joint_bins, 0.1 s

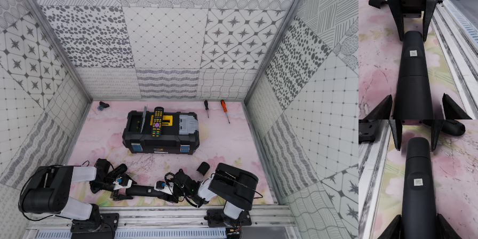R joints 59 97 16 44 -20 -16, 122 13 14, 8 81 -57, 99 -10 0, 46. L joints -3 89 22 -32 57 101, 131 157 25, -13 -85 -51, -99 13 3, 64. Camera -86 -51 896, 60 -4 -80, -3 -100 2

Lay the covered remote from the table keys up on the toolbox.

128 126 128 126 128 128 82 133 125 133 116 127 134 181
